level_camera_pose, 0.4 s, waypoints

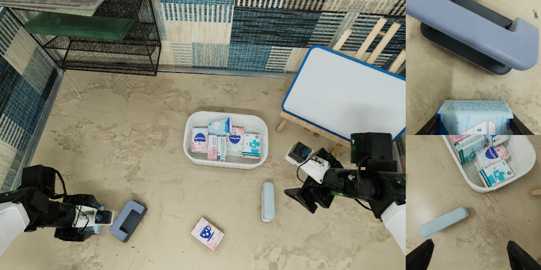R 231 628 177, -47 82 33, 57 0 82, 91. L -304 745 94, 36 93 4, -6 6 -100, 63. Camera 762, -1 91 42, 100 1 0
R558657294453582533557500582091 L424686273536593504494506400063

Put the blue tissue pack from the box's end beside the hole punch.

R558657294453582533557500582092 L424686273537593504494507400022
